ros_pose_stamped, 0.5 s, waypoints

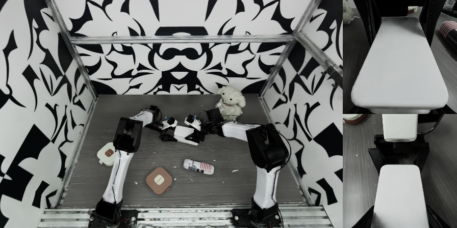R 405 -39 58, 19 77 -61, 96 -27 -4, 65. L 421 25 14, -26 -90 -35, -96 26 4, 67. Camera -122 67 885, 63 -1 -78, -1 -100 1
right_pose: {position: {x: 0.4053, y: -0.0386, z: 0.0585}, orientation: {x: -0.721, y: -0.533, z: -0.343, w: 0.281}}
right_gripper: {position: 0.0648}
left_pose: {position: {x: 0.4213, y: 0.0246, z: 0.0141}, orientation: {x: 0.508, y: -0.647, z: 0.335, w: 0.461}}
left_gripper: {position: 0.0666}

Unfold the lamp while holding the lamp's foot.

right_pose: {position: {x: 0.3976, y: -0.0690, z: 0.1352}, orientation: {x: -0.710, y: -0.535, z: -0.361, w: 0.282}}
right_gripper: {position: 0.0243}
left_pose: {position: {x: 0.4243, y: 0.0262, z: 0.0125}, orientation: {x: 0.502, y: -0.653, z: 0.340, w: 0.454}}
left_gripper: {position: 0.0254}
